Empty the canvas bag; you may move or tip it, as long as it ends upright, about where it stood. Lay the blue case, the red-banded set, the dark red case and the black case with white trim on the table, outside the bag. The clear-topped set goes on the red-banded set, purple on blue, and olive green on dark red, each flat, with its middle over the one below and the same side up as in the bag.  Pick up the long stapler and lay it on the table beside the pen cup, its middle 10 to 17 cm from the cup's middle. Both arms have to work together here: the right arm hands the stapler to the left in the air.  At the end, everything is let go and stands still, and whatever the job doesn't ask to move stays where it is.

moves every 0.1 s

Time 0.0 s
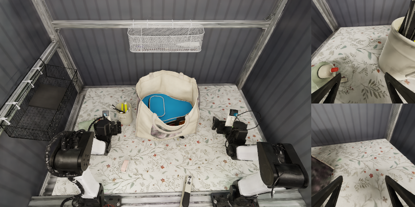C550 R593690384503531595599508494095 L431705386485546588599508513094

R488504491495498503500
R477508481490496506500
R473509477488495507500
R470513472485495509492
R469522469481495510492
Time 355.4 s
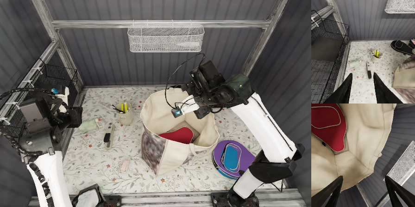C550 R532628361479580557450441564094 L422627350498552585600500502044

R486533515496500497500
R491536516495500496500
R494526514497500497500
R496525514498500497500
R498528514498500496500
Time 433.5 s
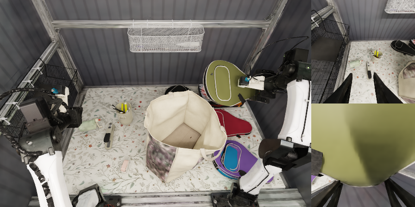C550 R605630381484581557516446582090 L422627350498552585600500502044

R530521513495508501490
R531521512496508500490
R531527512494507498490
R528531512492506497460
R523531510492505496460
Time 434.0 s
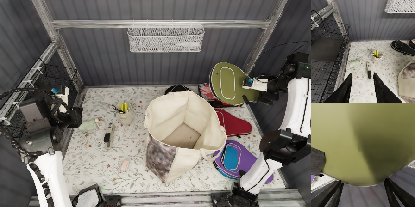C550 R616640385489586550524454585086 L422627350498552585600500502044

R520538508489504494460
R517542506488503493490
R514539505488503492490
R513542505487502491490
R511544504487502490490
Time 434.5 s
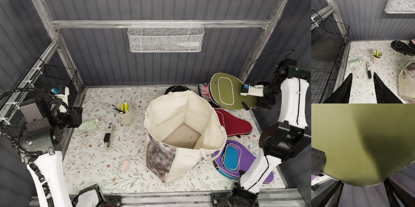C550 R622655386498594535524467591086 L422627350498552585600500502044

R509543503487501491490
R512544501487503490490
R514544501487504490490
R514543499487504490490
R516543497487505490490
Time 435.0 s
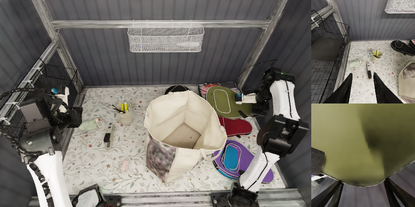C550 R627671385510598518525481595086 L422627350498552585600500502044

R517542496488505490490
R517539495489506491490
R512529496492504493490
R511524497493504494490
R509521496494503494490
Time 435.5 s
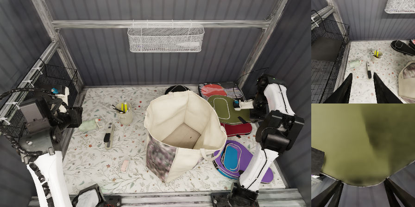C550 R632683383519598506529489595086 L422627350498552585600500502044

R508522496493503495490
R507522495493503496490
R506520496494502497490
R504516496495502497490
R503514495495501498490
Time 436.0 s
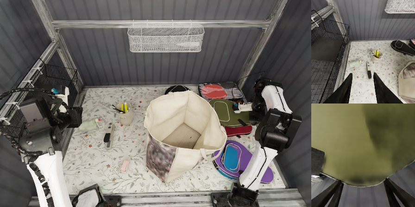C550 R635688383523597500531492595086 L422627350498552585600500502044

R503514495495501498490
R503515495495501498490
R503516494495501498490
R502513495495501499490
R501510496496501499490
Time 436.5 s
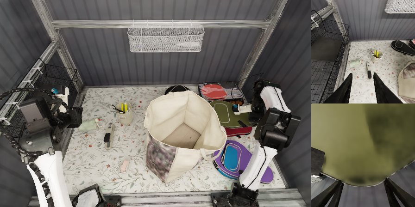C550 R636691382525597497533494594086 L422627350498552585600500502044

R500508496497501499490
R500505496
R499505497
R499505496
R499505496
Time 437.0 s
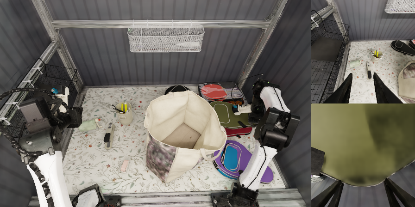C550 R636692382526597497533494594086 L422627350498552585600500502044

R498504497
R499502499
hold
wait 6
R500512500
R500522500
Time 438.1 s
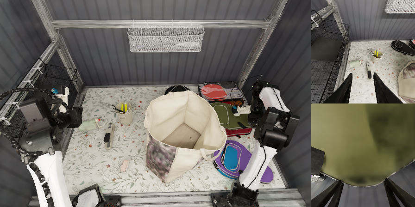C550 R636693381526596495533496594086 L422627350498552585600500502044

R499524500
R500522502
R501518505
R502517505
R502515504
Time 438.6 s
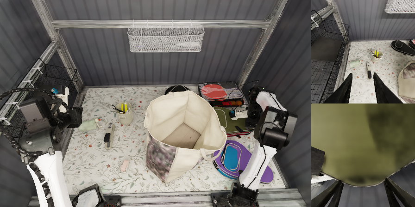C550 R636702380525596494533497594086 L422627350498552585600500502044

R501513503
R501511503
R501510502
R501510502
R500510501
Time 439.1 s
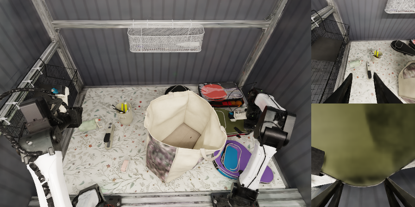C550 R636706381526596495533496594086 L422627350498552585600500502044

R500509501
R500506500
R500504500
R500504499
R500504499
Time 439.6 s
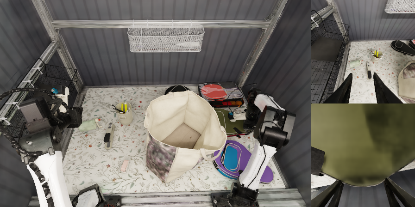C550 R636707381526596495533496594086 L422627350498552585600500502044

R500504499
R500503499
R500502498
R500502498
R500501498
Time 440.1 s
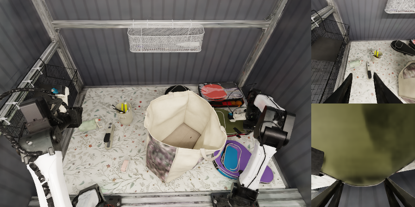C550 R636708382526596496533495594086 L422627350498552585600500502044

hold
hold
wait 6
R500500499499499501514
R500501499499499501510
R499500499499500501509
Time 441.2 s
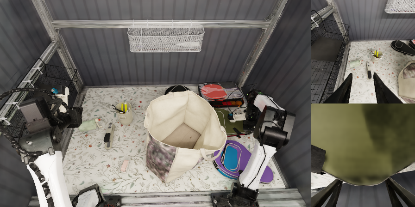C550 R636708381526596495533496594093 L422627350498552585600500502044

hold
hold
hold
R500488502
R500476502
R498464502502500500500
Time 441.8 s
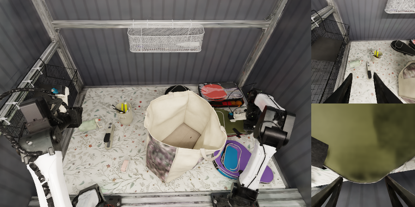C550 R636707380525597493533498594094 L422627350498552585600500502044

R496456502504501501500
R488447500507502503500
R481438500511504505500
R471427499516506508493
R462421500519508510493
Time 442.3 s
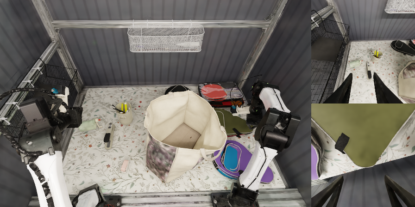C550 R631690380520598497536495593090 L422627350498552585600500502044

R456421499521509512491
R454423498521510514495
R453426497520510515493
R454426497520511515495
R452426497520511516492
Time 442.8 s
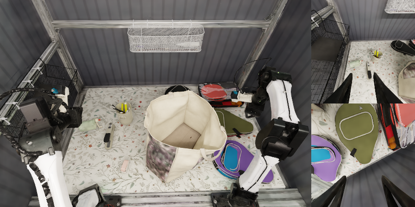C550 R617664379506598516547483587078 L422627350498552585600500502044

R452426495520511516495
R449427495521511516494
R447430494521511517500
R442434495522511518500
R440437496522512518500
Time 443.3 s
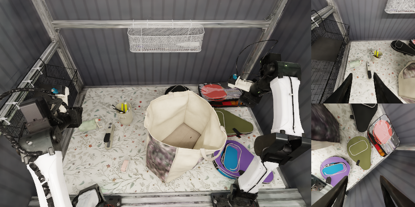C550 R598642378492593536559476577071 L422627350498552585600500502044

R437440497523513519500
R437440501524513519500
R444446504524513518500
R451453507523513517500
R461461509521512514500
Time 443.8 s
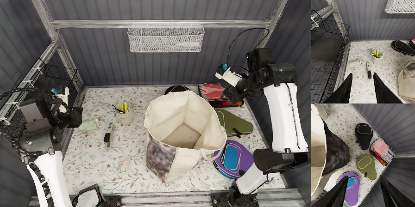C550 R575628375481584552570475567071 L422627350498552585600500502044

R462467510520512512500
R461468511520512512500
R469470511519510510500
R474469511519510510500
R476470511519510510500
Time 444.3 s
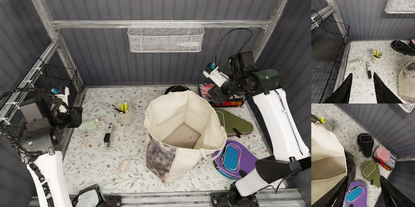C550 R560627375478578559576475560071 L422627350498552585600500502044

R479473509517508509500
R485475509516507508500
R495480510515507508500
R498486508514506507500
R498494507514504506500
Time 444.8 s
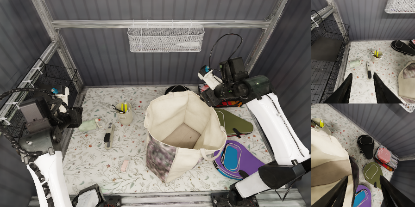C550 R556631375480576562579476556071 L422627350498552585600500502044

R497498508514503506500
R497499508515502506500
R496495510515502507500
R496489511516502507500
R496480512516502507500
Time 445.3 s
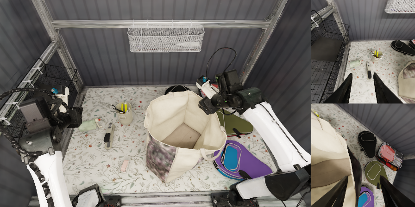C550 R556642374480576562579475556071 L422627350498552585600500502044

R496478511515502507500
R496478510515502507500
R497481509514502506500
R497482508513502506500
R497480508513502506500
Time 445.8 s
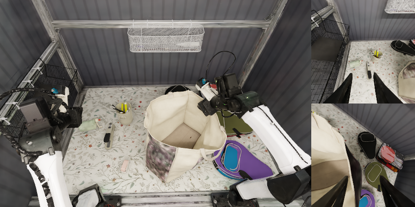C550 R556645375480574564580475555071 L422627350498552585600500502044

R497482508512502506500
R497485507511502506500
R497486507510502505500
R497486506509502505500
R497486506508502504500
